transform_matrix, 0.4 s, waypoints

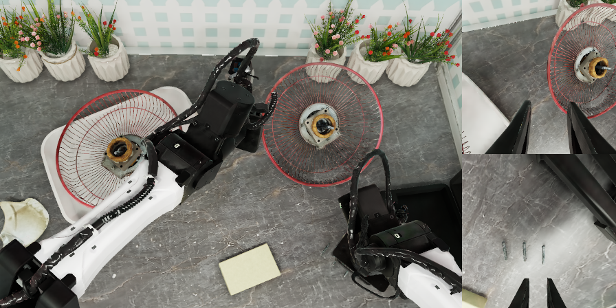R 226 -254 72, 13 -8 -99, -64 -77 -3, 18. L 475 -51 202, 71 -38 -60, -39 -91 12, 32. Camera 72 1 867, 43 -3 -90, -2 -100 2
right matrix: 0.755 -0.642 0.134 0.226 -0.637 -0.767 -0.078 -0.254 0.153 -0.027 -0.988 0.072; gripper: 0.018
left matrix: 0.589 -0.387 0.710 0.475 -0.148 -0.915 -0.375 -0.051 0.795 0.116 -0.596 0.202; gripper: 0.032

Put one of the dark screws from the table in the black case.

right matrix: 0.755 -0.643 0.126 0.225 -0.633 -0.766 -0.116 -0.260 0.171 0.008 -0.985 0.013
left matrix: 0.588 -0.388 0.710 0.475 -0.148 -0.914 -0.377 -0.051 0.795 0.117 -0.595 0.202; gripper: 0.033
